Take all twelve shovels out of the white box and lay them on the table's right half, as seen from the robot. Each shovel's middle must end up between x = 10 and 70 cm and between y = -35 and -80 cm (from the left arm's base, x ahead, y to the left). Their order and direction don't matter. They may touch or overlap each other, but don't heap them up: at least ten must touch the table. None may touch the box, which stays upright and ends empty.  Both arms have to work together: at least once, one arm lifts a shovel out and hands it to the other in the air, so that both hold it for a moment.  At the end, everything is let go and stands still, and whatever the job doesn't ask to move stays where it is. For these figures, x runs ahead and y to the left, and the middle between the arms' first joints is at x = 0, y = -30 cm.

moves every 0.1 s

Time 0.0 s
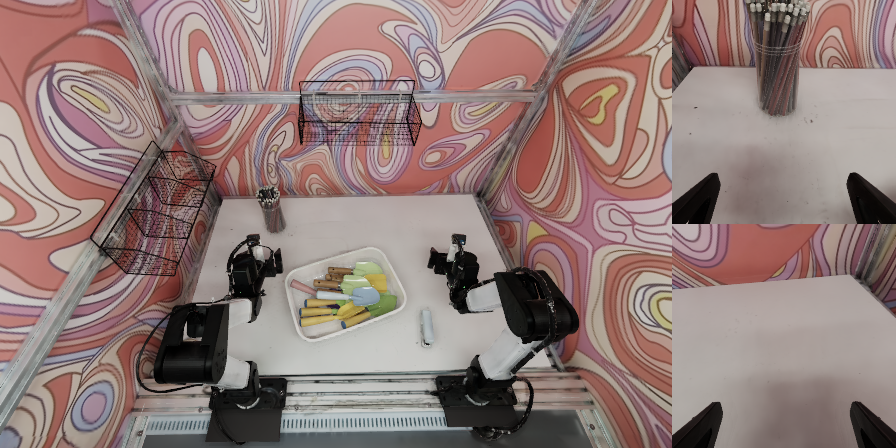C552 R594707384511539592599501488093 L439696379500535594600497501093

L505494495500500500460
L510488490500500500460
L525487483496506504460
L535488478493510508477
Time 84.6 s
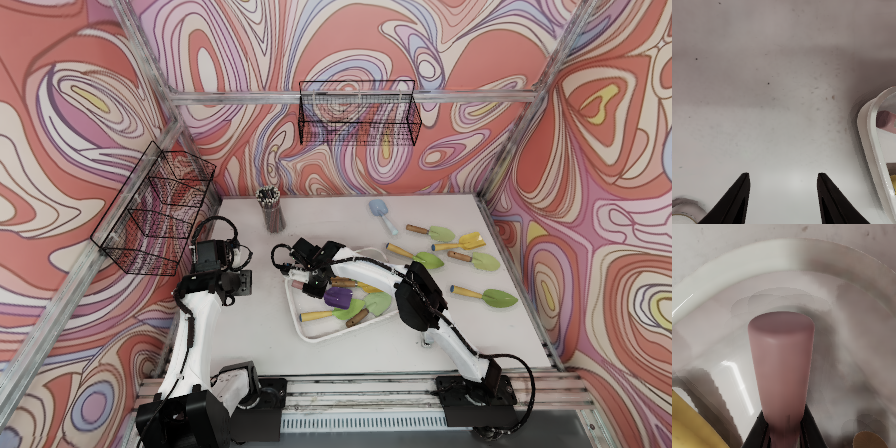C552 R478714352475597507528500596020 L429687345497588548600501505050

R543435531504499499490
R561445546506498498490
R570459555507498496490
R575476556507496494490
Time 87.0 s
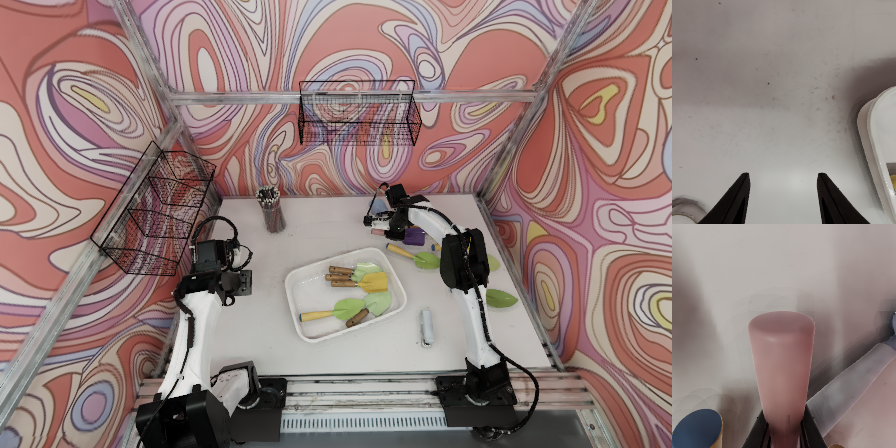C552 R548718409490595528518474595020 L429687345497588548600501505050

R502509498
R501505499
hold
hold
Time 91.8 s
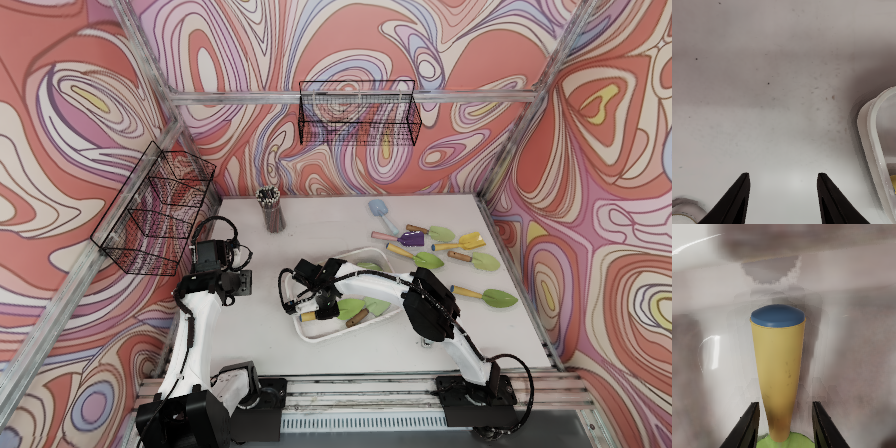C552 R486719333486599499477497597039 L429687345497588548600501505050

R503507494497501498500
R502505496498501498500
R501502497
hold
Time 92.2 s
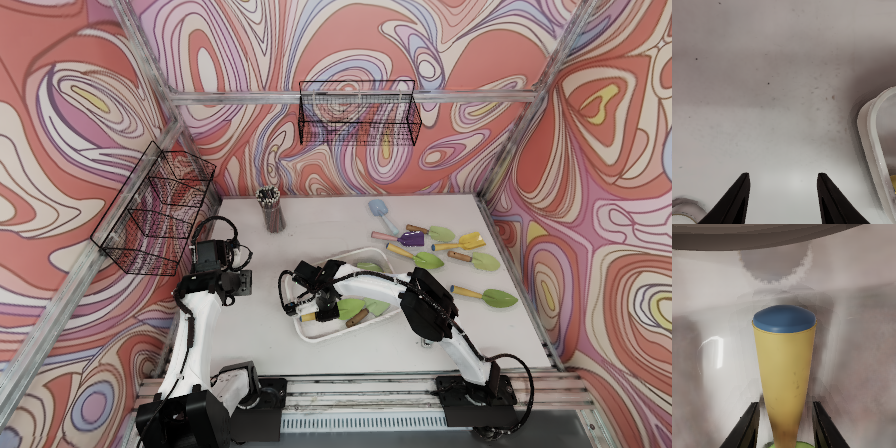C552 R486721333487599497478500597039 L429687345497588548600501505050

hold
hold
hold
hold
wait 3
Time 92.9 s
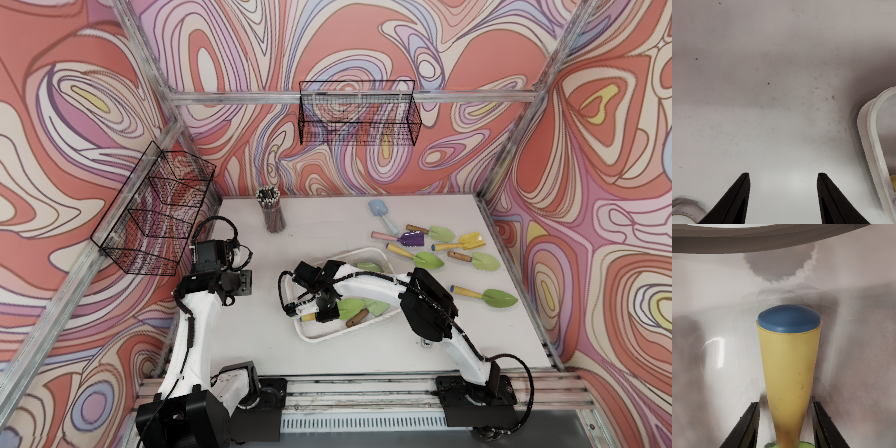C552 R486721332487599497478500597039 L429687345497588548600501505050

hold
R499498501500500501461
R499498501500500501461
R499499501500500501481
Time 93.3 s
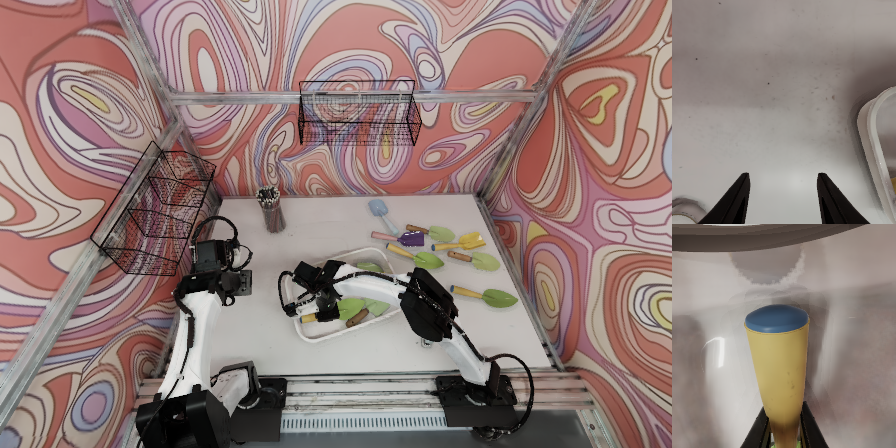C552 R486721332487599497478500597021 L429687345497588548600501505050

R499499501500500501481
R499499501500500501480
R500490501
R501482501
R504465501
R506449502
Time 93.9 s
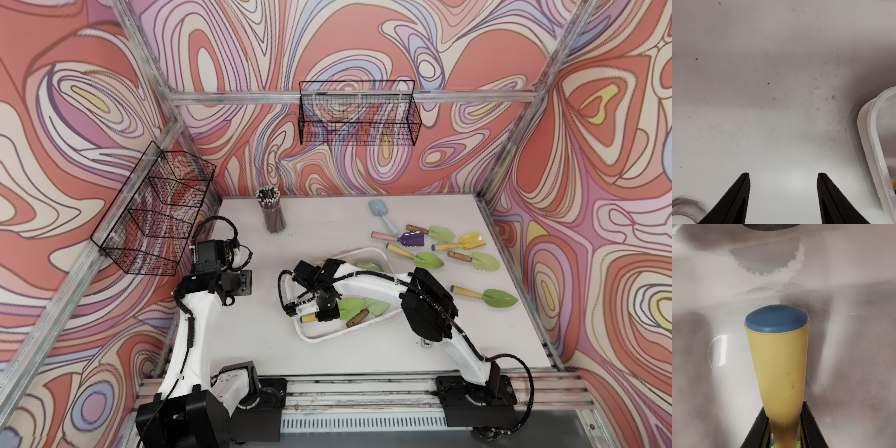C552 R487718332489599496478502597021 L429687345497588548600501505050

R520434506501502501490
R535424509502503501490
R560431516502504500490
R578443525502504500490
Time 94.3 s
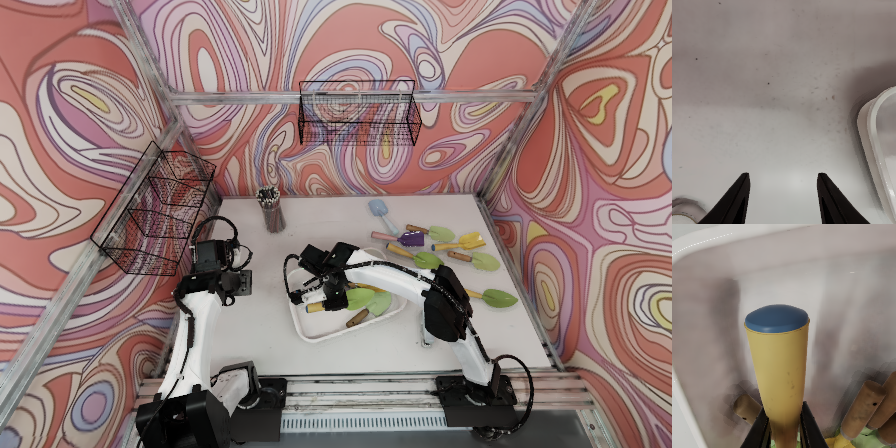C552 R495701334487599497481501598021 L429687345497588548600501505050

R591467528501504498490
R594486527500503497490
R590495525501502497490
R586495524502500498490
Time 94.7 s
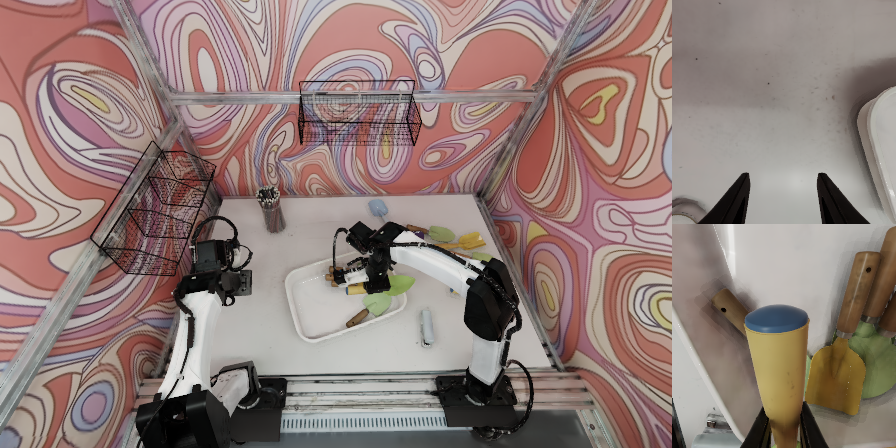C552 R526697343492600495490504599021 L429687345497588548600501505050

R583492526503499500490
R582491528504499500490
R584492528504499499490
R585494525504498498490
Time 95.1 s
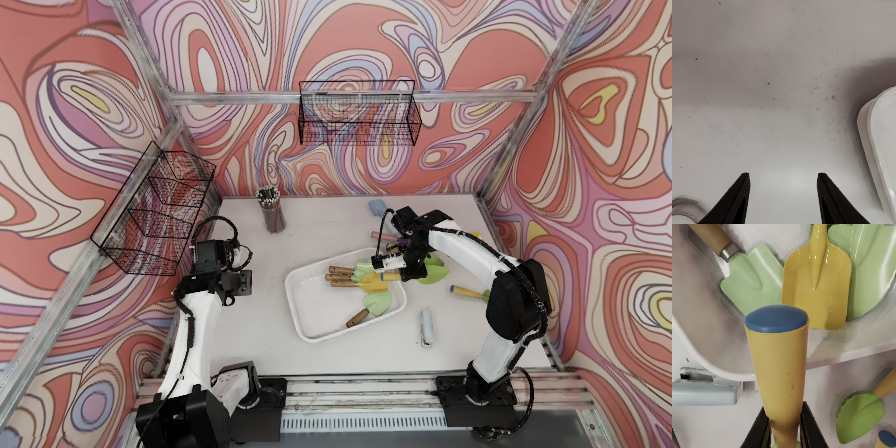C552 R552696354491600497497503600021 L429687345497588548600501505050

R586496523503497498490
R587497521503497497490
R581509519502497496490
R575521517501497495490
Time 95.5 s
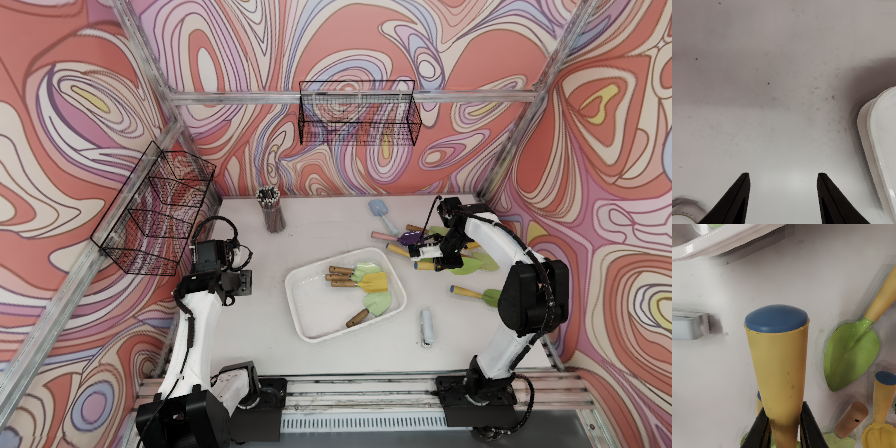C552 R579697362491600499503501600021 L429687345497588548600501505050

R555539513501496495490
R539552509500496496490
R523552504501496496490
R513545506503497497490
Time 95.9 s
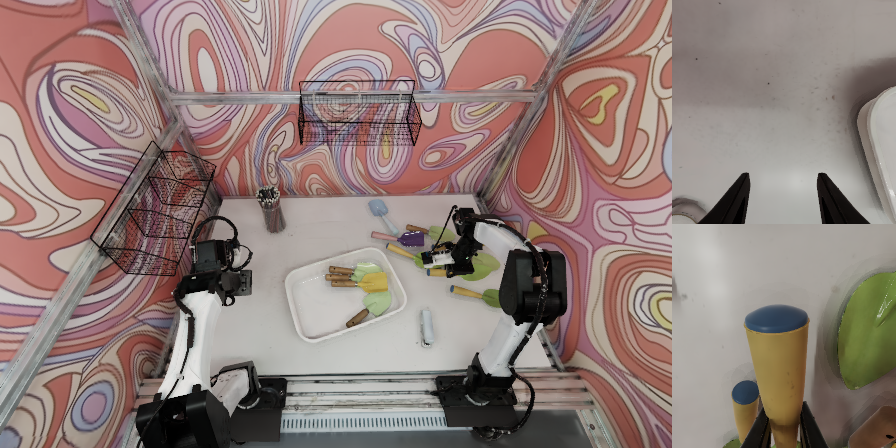C552 R590712363493600496502504600021 L429687345497588548600501505050

R509532508504498497490
R508523508504499497490
R508514506503499497490
R508508502502499497490
